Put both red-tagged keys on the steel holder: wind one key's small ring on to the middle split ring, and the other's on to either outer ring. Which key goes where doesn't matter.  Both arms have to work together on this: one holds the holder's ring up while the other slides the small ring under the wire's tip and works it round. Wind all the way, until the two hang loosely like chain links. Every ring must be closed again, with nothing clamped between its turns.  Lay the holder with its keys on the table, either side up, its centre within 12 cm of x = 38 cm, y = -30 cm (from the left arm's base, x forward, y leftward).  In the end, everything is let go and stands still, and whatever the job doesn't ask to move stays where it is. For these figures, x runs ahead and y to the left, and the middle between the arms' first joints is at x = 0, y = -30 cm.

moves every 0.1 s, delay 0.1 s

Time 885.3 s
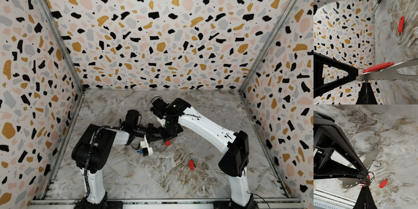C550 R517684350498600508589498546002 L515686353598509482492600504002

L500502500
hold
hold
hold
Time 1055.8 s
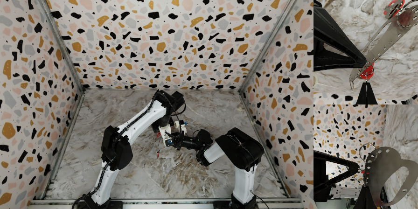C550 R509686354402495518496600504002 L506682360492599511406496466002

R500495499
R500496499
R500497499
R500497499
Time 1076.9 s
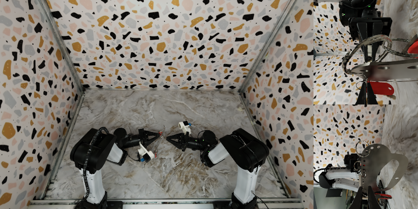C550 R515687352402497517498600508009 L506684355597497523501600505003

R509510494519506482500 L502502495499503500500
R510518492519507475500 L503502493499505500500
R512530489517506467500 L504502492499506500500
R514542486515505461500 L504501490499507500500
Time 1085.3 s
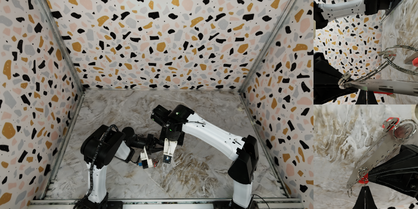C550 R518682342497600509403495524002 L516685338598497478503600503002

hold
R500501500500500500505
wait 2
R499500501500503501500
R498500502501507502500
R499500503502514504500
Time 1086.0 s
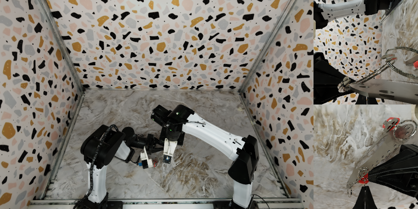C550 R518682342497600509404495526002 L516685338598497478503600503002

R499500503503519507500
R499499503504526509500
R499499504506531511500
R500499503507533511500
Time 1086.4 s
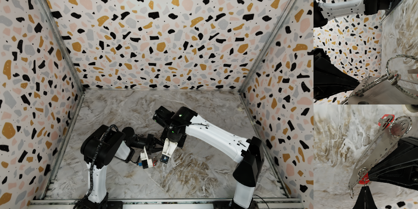C550 R519683342493599513412488545002 L516685338598497478503600502002

R500499502507534511500
R500499501507529508500
R500499501506524506500
R499499500504516504500
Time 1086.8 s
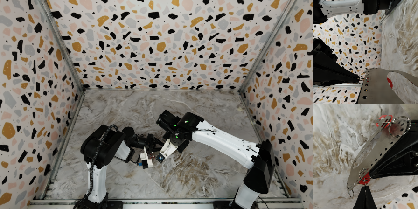C550 R520683341490597522430478568002 L516685339598497479503600503002

R500500500503510503500
R499500500502505502500
R499500501501503501500
hold
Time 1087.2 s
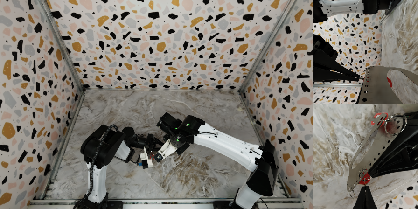C550 R520683340490597524435475572002 L516685339598497479503600503002

hold
hold
hold
R500500501501504500500
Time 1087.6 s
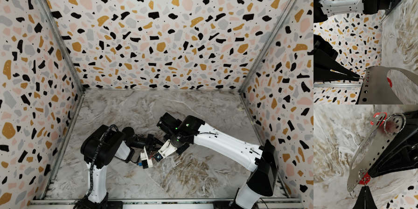C550 R520683340490597524436475572002 L516685339598497479503600503002

R501500501501507500500
R502500500501514500500
R503500500501520500500
R504500499501527501500
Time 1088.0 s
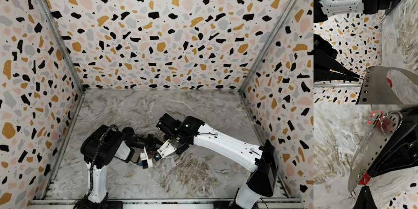C550 R520682340492596527446473580002 L516685338598497478503600503002

R505501498501532501500
R504501498501534500500
R504501498501534500500
R502501499501529499500
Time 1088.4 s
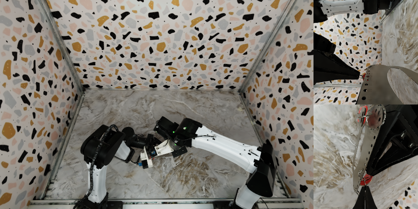C550 R521682339498596530469471591002 L516685338598497478504600504002

R502501498501524499500
R501501499500516499500
R500501499500510499500
R500501500499506499500
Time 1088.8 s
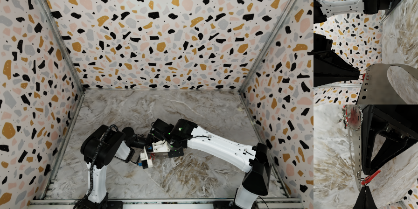C550 R520682339503595531486470594002 L516685338598497478504600504002

R499501500499503498500
hold
hold
hold
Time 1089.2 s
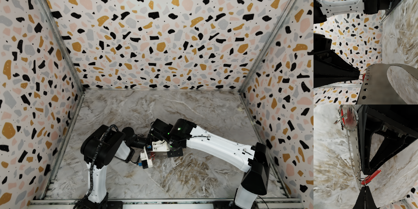C550 R520682339504595531489470595002 L516685338598497478504600504002

hold
hold
hold
hold
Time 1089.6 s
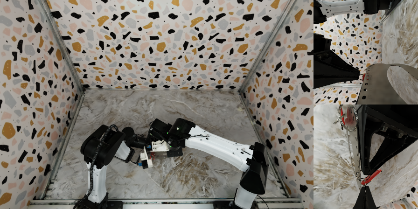C550 R520682339505595530489470595002 L516685338598497478504600504002

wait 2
R500501500500501501500
R500501500500503501500
R500501499500506502500
R500501498500509504500
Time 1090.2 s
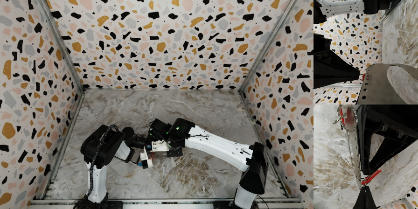C550 R520682339505595530490470595002 L516685338598497478504600504002

R500501498500512505500
R499501497500514506500
R499502496501514506500
R499502495501514507500
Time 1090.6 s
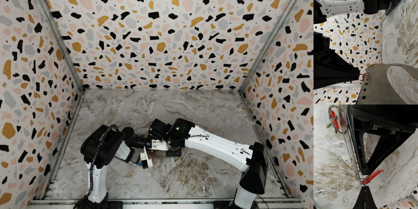C550 R520682339505595530503469595002 L516685338598497478504600504002

R499502495501512506500
R500501494500510506500
R500501494499506505500
R500501494499504504500
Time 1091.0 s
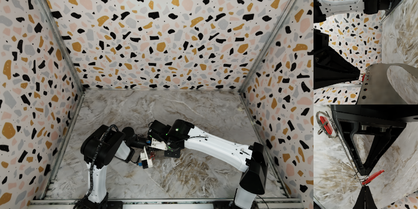C550 R520683339506595532513468594002 L516685338598497478503600503002

R500500494499502504500
R500500494499501503500
R500500494499500503500
R500500494
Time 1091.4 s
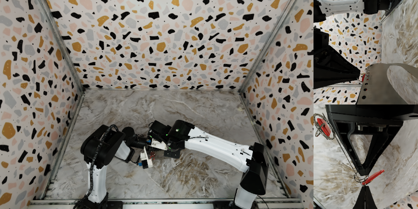C550 R520683338505594533516467593002 L516685338598498478503600503002

R500499495
R500499496
R500499496
R500499496
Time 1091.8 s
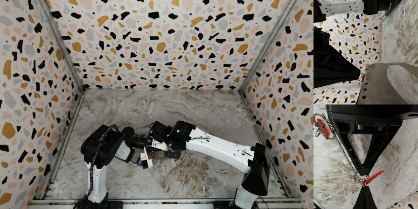C550 R520683338505594533516467593002 L516686338597498478503600503002

R500499497
R500499497
R499499498
R499500498
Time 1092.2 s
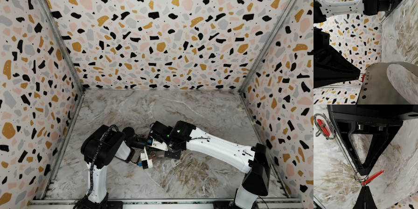C550 R521683338504594532516467593002 L516685338597498477503600503002

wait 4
R498499500500497500500
R497499502502494500500
R496499503504488499500
R495498504507483498500
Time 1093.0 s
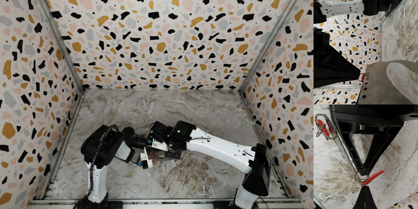C550 R521683338503594533513467593002 L516685338597497477503600503002

R494498505511476497500
R492497506514471497500
R491497506516466498500
R490496506517464499500
